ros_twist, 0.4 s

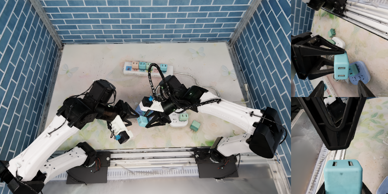R 119 26 194, -35 77 -53, 93 23 -28, 40. L 113 84 242, 1 -74 -67, -38 62 -68, 47. Camera -131 50 901, 46 -3 -89, -3 -100 1

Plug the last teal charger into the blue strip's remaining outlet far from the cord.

right_twist: {linear: {x: 0.000, y: 0.001, z: 0.002}, angular: {x: 0.01, y: 0.00, z: -0.01}}
right_gripper: {position: 0.000}
left_twist: {linear: {x: -0.001, y: -0.001, z: 0.000}, angular: {x: 0.00, y: 0.00, z: 0.00}}
left_gripper: {position: 0.047}
